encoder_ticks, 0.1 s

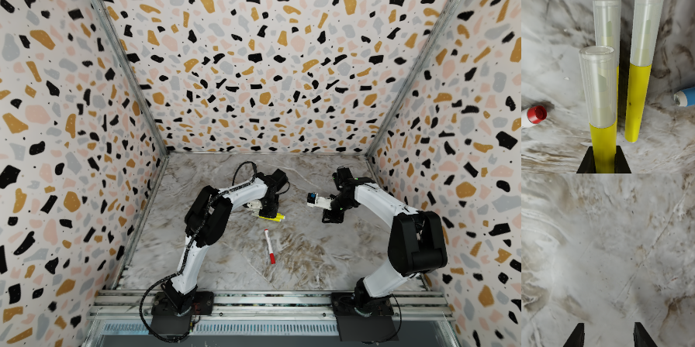R joints 8 94 64 -54 -13 -61, 297 -221 92, 8 24 -97, 94 -34 -1, 38. L joints -41 125 97 -54 7 -118, 328 -7 52, 3 -19 -98, 97 -22 8, 14. Camera -133 53 875, 64 -1 -77, 0 -100 1
2139,3116,2777,1434,1895,1355,38,1582,3471,3152,1437,2124,705,14

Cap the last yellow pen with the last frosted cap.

2139,3116,2777,1434,1895,1355,39,1579,3492,3147,1391,2097,699,0
